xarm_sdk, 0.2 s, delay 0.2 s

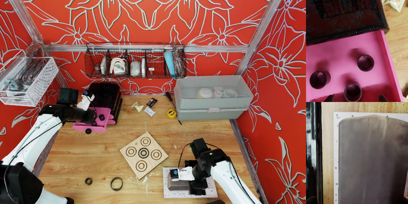R 132 -219 102, -6 26 -96, 100 6 -5, 92. L 404 263 220, 55 -14 -82, -27 -96 -2, 45. Camera -74 -65 877, 66 2 -75, 2 -100 -1
right.set_servo_cartesian([131.6, -218.8, 101.7, -176.9, -15.1, 92.5])
right.set_gripper_position(843)
left.set_servo_cartesian([403.8, 263.0, 220.4, -178.9, -34.5, -16.3])
left.set_gripper_position(418)

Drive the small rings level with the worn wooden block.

right.set_servo_cartesian([145.5, -212.7, 105.5, -180.7, -15.4, 92.3])
right.set_gripper_position(850)
left.set_servo_cartesian([409.4, 258.6, 219.2, -178.5, -32.4, -21.8])
left.set_gripper_position(419)
